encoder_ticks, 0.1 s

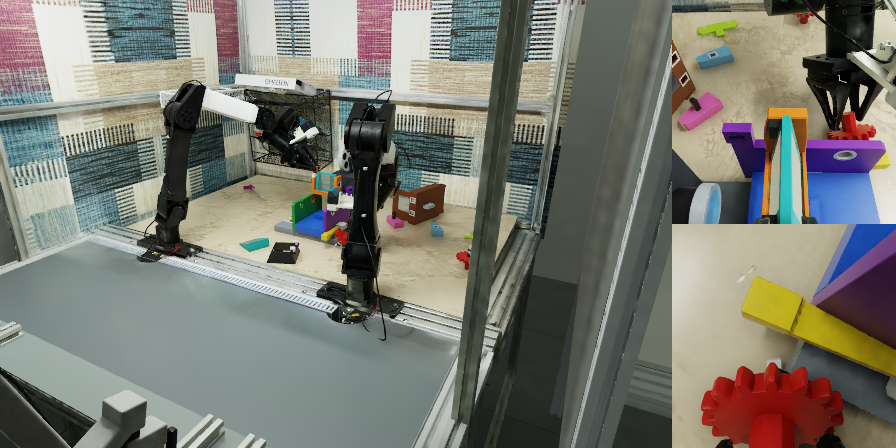R joints 14 92 54 -47 -30 -102, 246 -156 50, -7 51 -86, 90 40 16, 43. L joints -22 102 82 -36 56 52, 340 18 200, -3 -88 -47, -100 3 0, 14. Camera -864 -705 576, 82 44 -37, 47 -88 0
2210,3090,2659,1508,1705,888,43,1792,3204,2981,1638,2683,2640,14

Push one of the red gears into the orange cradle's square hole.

2210,3101,2652,1516,1699,889,44,1792,3204,2981,1638,2683,2640,0
